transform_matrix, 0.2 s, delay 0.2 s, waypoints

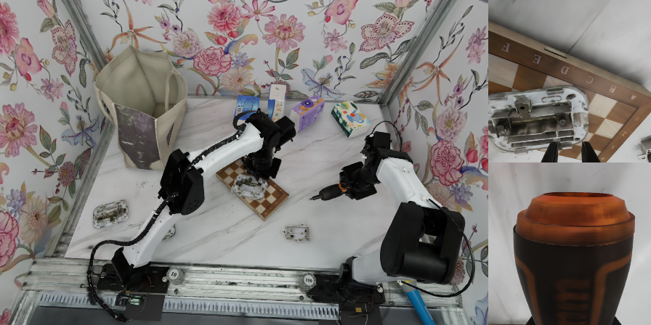R 286 -323 83, 24 11 -96, -88 -38 -27, 39. L 304 -54 87, -2 -3 -100, -32 -95 4, 20. Camera -150 -14 859, 55 2 -83, 4 -100 0
right matrix: 0.399 -0.884 0.243 0.286 -0.917 -0.382 0.114 -0.323 -0.008 -0.269 -0.963 0.083; gripper: 0.039
left matrix: 0.947 -0.320 -0.025 0.304 -0.320 -0.947 -0.033 -0.054 -0.013 0.039 -0.999 0.087; gripper: 0.020

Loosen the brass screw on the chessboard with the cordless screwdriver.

right matrix: 0.148 -0.984 -0.095 0.275 -0.989 -0.147 -0.018 -0.370 0.003 0.097 -0.995 0.045; gripper: 0.000
left matrix: 0.963 -0.270 -0.003 0.311 -0.270 -0.963 0.004 -0.049 -0.003 -0.003 -1.000 0.078; gripper: 0.019
